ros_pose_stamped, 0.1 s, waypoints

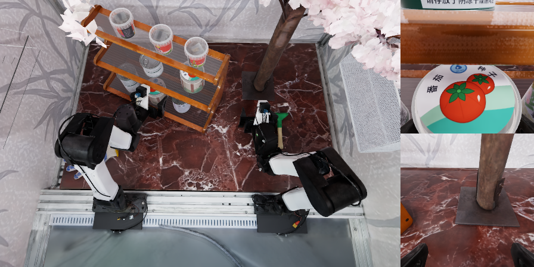R 357 -216 79, 95 1 -33, 2 -100 1, 93. L 428 193 67, 89 -40 -22, -40 -91 2, 92. Camera 20 -3 855, 29 1 -96, 1 -100 0
right_pose: {position: {x: 0.3568, y: -0.2157, z: 0.0788}, orientation: {x: -0.814, y: -0.008, z: -0.580, w: 0.002}}
right_gripper: {position: 0.0934}
left_pose: {position: {x: 0.4285, y: 0.1928, z: 0.0670}, orientation: {x: 0.766, y: -0.155, z: 0.608, w: 0.137}}
left_gripper: {position: 0.0924}

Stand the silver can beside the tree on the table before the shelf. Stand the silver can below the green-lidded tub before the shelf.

right_pose: {position: {x: 0.3489, y: -0.1818, z: 0.0865}, orientation: {x: -0.813, y: 0.025, z: -0.582, w: -0.012}}
left_pose: {position: {x: 0.4015, y: 0.2055, z: 0.0744}, orientation: {x: 0.761, y: -0.158, z: 0.615, w: 0.134}}
left_gripper: {position: 0.0934}
